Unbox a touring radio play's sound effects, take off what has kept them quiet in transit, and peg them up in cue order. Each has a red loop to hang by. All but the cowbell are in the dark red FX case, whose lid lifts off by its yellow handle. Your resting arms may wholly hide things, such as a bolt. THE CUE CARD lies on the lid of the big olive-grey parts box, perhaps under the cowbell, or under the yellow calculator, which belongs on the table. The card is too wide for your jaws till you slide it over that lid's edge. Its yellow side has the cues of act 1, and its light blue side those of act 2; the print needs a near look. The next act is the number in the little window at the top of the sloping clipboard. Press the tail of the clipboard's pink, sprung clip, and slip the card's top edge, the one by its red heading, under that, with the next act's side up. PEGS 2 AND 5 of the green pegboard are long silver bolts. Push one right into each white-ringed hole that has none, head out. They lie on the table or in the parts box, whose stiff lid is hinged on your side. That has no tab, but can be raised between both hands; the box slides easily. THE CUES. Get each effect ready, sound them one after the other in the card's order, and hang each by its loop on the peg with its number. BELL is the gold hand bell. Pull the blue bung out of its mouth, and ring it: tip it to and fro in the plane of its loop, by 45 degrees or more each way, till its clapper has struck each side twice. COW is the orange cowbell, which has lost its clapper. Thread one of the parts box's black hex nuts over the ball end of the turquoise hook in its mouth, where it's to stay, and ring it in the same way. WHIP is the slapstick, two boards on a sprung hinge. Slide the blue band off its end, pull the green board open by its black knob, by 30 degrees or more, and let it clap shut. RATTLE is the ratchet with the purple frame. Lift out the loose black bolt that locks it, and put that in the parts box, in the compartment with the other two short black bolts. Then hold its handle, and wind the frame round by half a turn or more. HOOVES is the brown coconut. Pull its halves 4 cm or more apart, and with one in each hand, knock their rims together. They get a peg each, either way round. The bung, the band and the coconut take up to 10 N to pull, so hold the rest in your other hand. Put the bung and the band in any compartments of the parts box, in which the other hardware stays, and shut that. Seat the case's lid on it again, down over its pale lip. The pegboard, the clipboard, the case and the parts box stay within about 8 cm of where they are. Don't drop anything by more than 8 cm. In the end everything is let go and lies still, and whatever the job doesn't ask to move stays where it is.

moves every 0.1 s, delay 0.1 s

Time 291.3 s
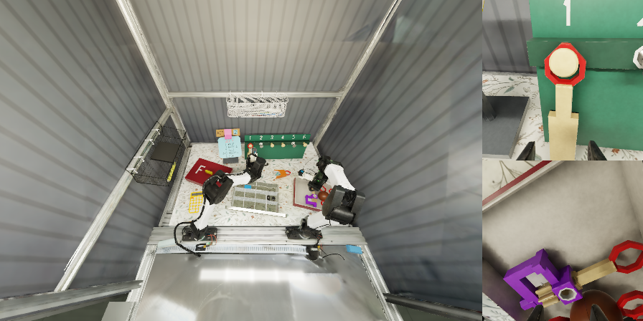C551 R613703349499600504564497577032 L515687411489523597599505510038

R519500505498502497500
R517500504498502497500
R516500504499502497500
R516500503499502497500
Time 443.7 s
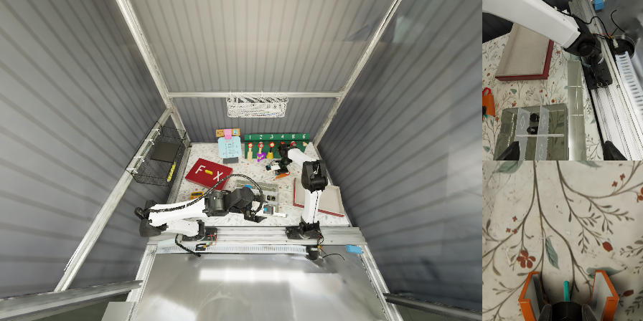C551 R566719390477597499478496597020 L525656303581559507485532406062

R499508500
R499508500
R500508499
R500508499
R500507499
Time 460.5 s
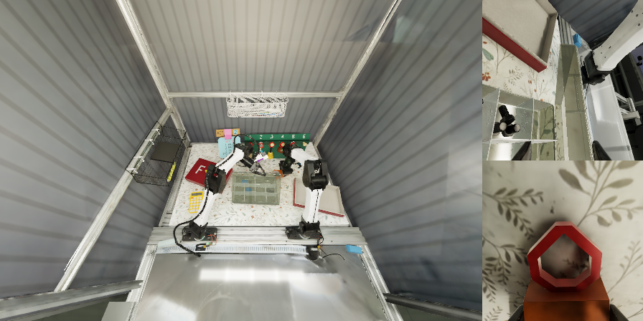C551 R570722392499600498522498402054 L533678364579532447488424436044

R497507500 L495526496495501508500
R497507500 L497520496497501507500
R497507500 L499512497500501505500
R497507500 L499502498
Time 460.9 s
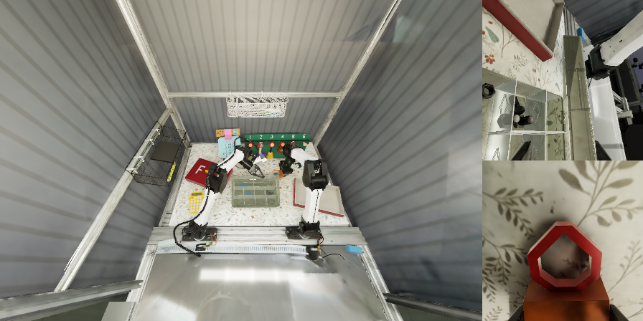C551 R570722392499600498522498402054 L531685363576534445494419442044

R497507500 L500497500
R497507500 L501495500
R497507500 L502493500
R497507500 L501494500
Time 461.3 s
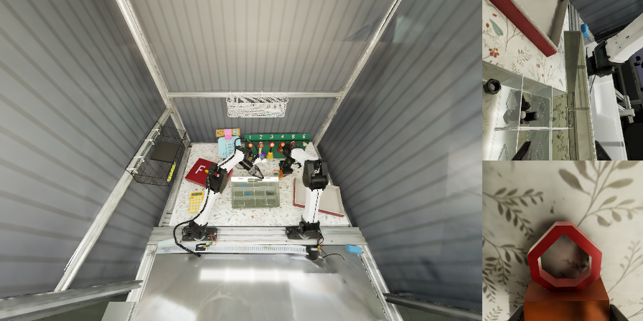C551 R570722392499600498522498402054 L530686363576535445495419441044

R497507500 L501494500
R497507500 L501494500
R497507500 L501494500
R497507500 L501494500
R497507500 L501493499
R497507500499500500514 L498489503501496496500
R497507500499500500513 L495484507501492493500
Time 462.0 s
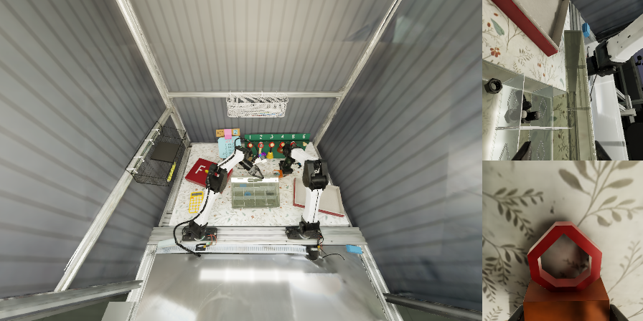C551 R570722392499600498522498402054 L530687363576536445496420441044

R497507500499500500512 L491478513501488490500
L491472520501484486500
R500498501 L489465528502481483500
R499501500501500501500 L488458533502479479500
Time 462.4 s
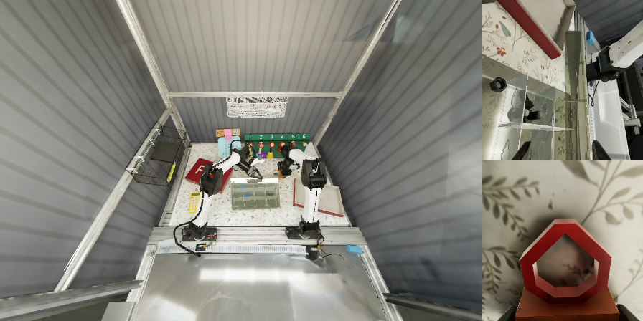C551 R569724392499600496523496403066 L527686363581536454501420440044

R498503500 L493455525504483487500
R497505500 L496456514506488496500
R497504500 L499459504507491506500
R497504499 L495466497506490514500
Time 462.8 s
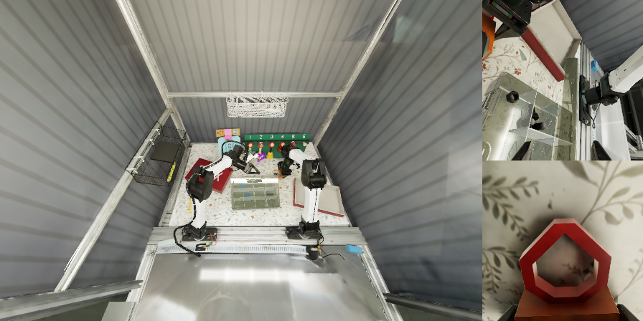C551 R569724392499600496523496403066 L524679368590534472510422438044

R497504498 L494470492505489518500
R497504498 L492472490504489521500
R497504498500499500460 L490478489503488521460
R497504499500499500460 L488484488503488521460
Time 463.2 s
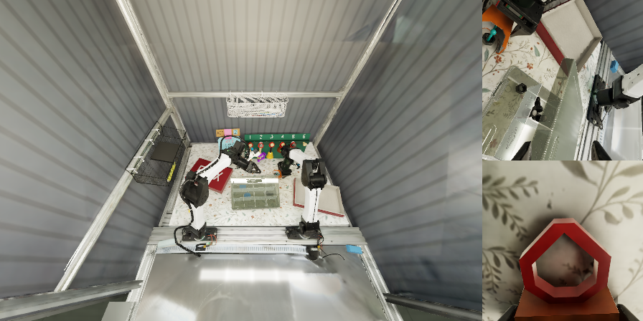C551 R569725392499600497523497403061 L523671365583553483530431434033

R498504497499499500460 L487500481502489520478
R498504497500499500460 L487511476502489518500
R498504497500499500460 L490521482502491514500
R498504497 L491530491501492510500
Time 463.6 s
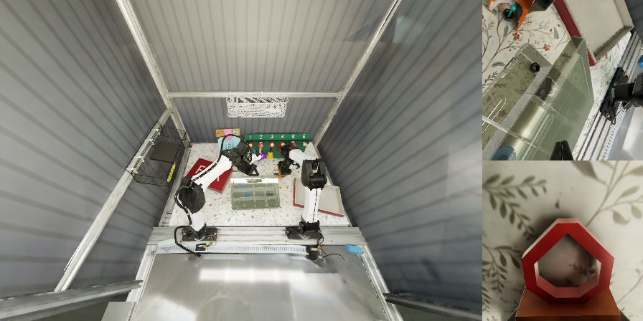C551 R569725392499600498523498403055 L521672357571570491549442435000

R498504497 L496529511501494504500
R498504497 L500527523502495500500
R498504497 L504521530503497497500
R498504497 L505526532502498496500
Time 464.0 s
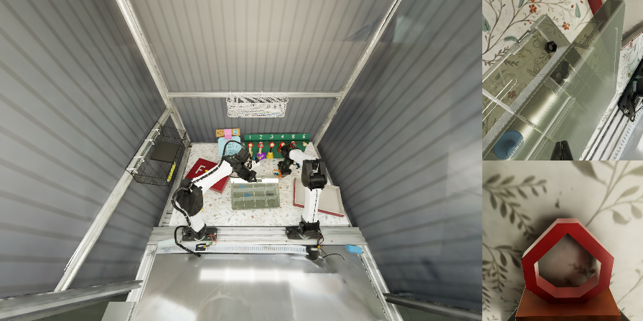C551 R569725392499600498523499403055 L519681355564576494557447437000

R498491495 L504532529500499497500
R498478494 L504534527500500497500
R499468493500498498490 L504536525500501497500
R500459494502497496490 L504537523500501496500
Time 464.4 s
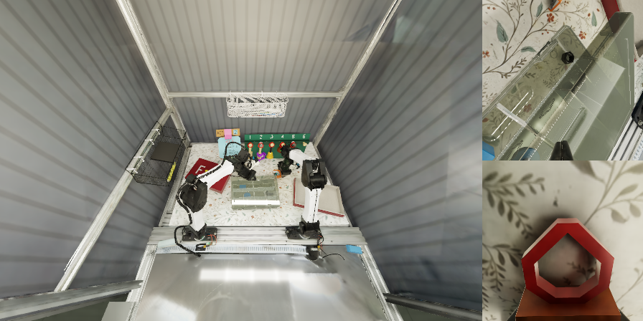C551 R568724391499600497523497403055 L519689362564577496558448438000

R504454500509494492490 L503537521500501496500
R508452505515492489490 L503537519500501496500
R511454507519490486490 L501536516500501496500
R513461506519488483490 L498535513500501496500
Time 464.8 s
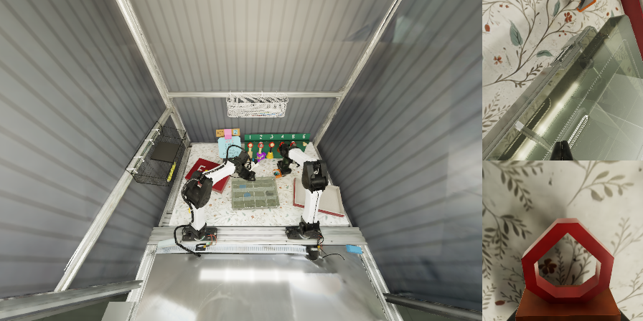C551 R568718390506600501528500404055 L519699366564577496558448438000

R514466509520488481490 L498525510500501496500
R515466513521487481490 L498517509500500497500
R515464515523487481490 L499512507
R516461517524487480490 L500510506
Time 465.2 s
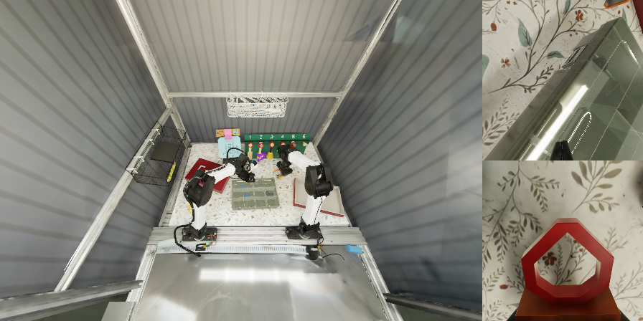C551 R570714388520597516541506409055 L519704367565576497557448437000

R515460518525487480490 L499510506
R515459520526487480490 L499510505498500498500
R515458521526488480490 L499509504
R515457522527488480490 L499508502
